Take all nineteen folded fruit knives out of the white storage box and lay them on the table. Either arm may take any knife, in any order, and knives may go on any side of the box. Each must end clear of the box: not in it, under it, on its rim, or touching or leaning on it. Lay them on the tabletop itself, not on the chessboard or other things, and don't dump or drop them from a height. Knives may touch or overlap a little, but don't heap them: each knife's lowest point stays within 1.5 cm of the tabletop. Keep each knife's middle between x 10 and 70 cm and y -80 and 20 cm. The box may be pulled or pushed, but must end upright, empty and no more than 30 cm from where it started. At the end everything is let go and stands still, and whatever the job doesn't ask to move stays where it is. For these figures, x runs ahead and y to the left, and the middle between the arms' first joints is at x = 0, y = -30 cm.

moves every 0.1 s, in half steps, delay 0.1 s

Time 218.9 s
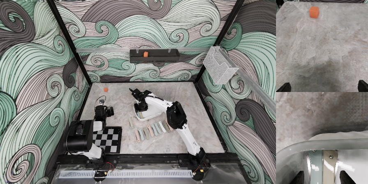C550 R508714376488599508597510524050 L428704380489550586599495516093

R508514498
R505510499
R502516497
R500522496
R502530497
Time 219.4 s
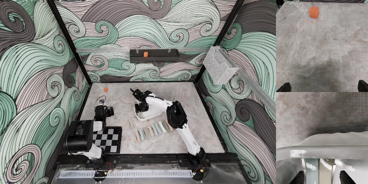C550 R509717376488599505596511524050 L428704380489550586599495516093

R501530498
R500524500502500501496
R500524500
R500524500500500500492
R498524499500500500495
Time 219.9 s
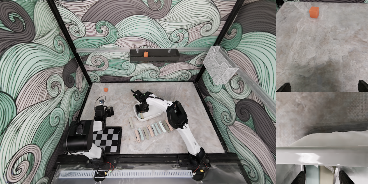C550 R510718376487599506596511524046 L428704380489550586599495516093

R497524498498500499492
R497524498498498499494
R495524497498498499460
R495524497498500499460
R497522498498500499460
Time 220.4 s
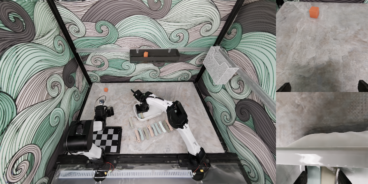C550 R510718376487599506596511524042 L428704380489550586599495516093

R497522498
R497498498
R493476496
R501434498
R511392502
R533364487
R556358468
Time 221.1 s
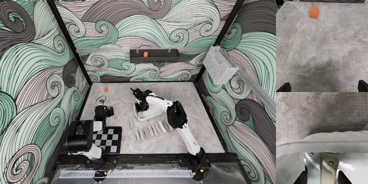C550 R509715376487599505596511525042 L428704380489550586599495516093

R572372450
R570370442
R542396458
R523426474
R512454484
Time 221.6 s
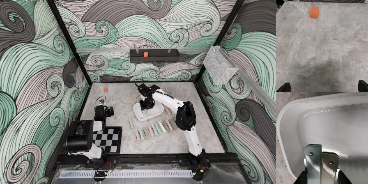C550 R518697371488599504596511524042 L428704380489550586599495516093

R510466487
R509466489
R507462492
R504462493
R503466495
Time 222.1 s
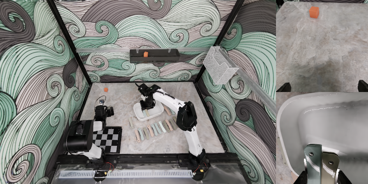C550 R519696370488599504596510524042 L428704380489550586599495516093

R501474498
R499488502
R498498503
R496502502
R496502502
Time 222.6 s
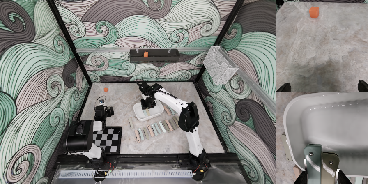C550 R520692369487599505596511525042 L428704380489550586599495516093

R498502503
R498502503
R498502503
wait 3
R500504500
R500504500
hold
R500504500
R500506500
R500506500
R485506475500500496490
R467506450501498494490
R467506445501498491490
R462506431502498489490
R465500430502502489490
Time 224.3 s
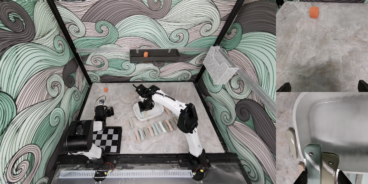C550 R514692363488599505596510527042 L428704380489550586599495516093

R467500427504504489490
R480496444503504490490
R481496442504504489490
R479494441504506489490
R471494431507506488490
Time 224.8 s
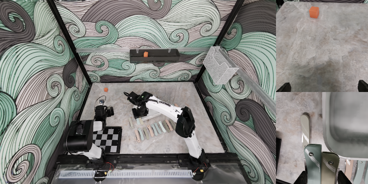C550 R506693351492600505595506529042 L428704380489550586599495516093

R476494446506504490490
R474504447506504490490
R474518450505506487490
R471534443507506485490
R478534454504504486490
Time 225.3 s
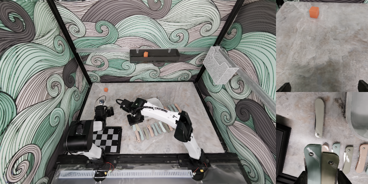C550 R498692338496600508595502530042 L428704380489550586599495516093

R483548459504504489490
R485560470505506491490
R484572472506506494490
R488594477504506493490
R488604481503504495490
